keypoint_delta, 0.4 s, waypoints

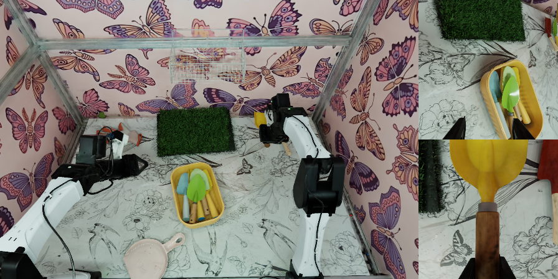R 225 762 612, -10 92 37, 100 9 4, 21. L -230 694 448, 51 67 53, 83 -54 -13, 45. Camera 888, 0 78 63, 100 0 0

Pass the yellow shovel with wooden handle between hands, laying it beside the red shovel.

R503529523573510492531496491 L443518469437545519418500515
